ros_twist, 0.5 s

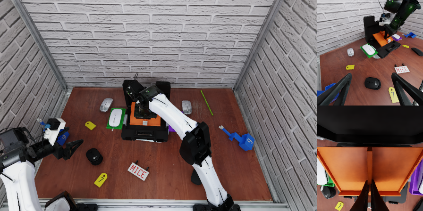R 403 11 161, 34 6 -94, -1 -100 -7, 6. L 239 293 245, 72 -56 -41, -62 -78 -1, 91. Camera -119 -43 881, 63 -1 -77, 0 -100 2

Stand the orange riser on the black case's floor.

right_twist: {linear: {x: 0.004, y: 0.002, z: -0.008}, angular: {x: -0.02, y: -0.01, z: -0.02}}
right_gripper: {position: 0.000}
left_twist: {linear: {x: 0.000, y: 0.000, z: -0.001}, angular: {x: 0.00, y: 0.00, z: 0.00}}
left_gripper: {position: 0.092}
